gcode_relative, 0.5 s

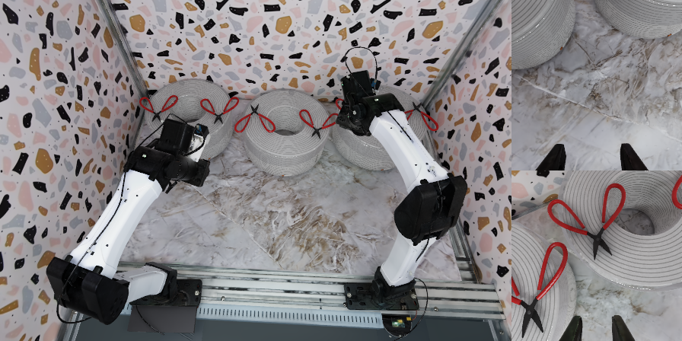R 457 -241 240, 56 -23 -80, -44 -90 -5, 21. L 284 210 231, 49 -18 -86, -36 -93 0, 42. Camera -147 48 931, 52 1 -85, 2 -100 0

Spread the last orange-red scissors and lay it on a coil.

T1 G91 G1 X0.0 Y-0.5 Z0.3 A0.0 B0.0 C0.0 S21.9
T2 G91 G1 X0.3 Y-0.1 Z0.1 A0.0 B0.0 C0.0 S42.4
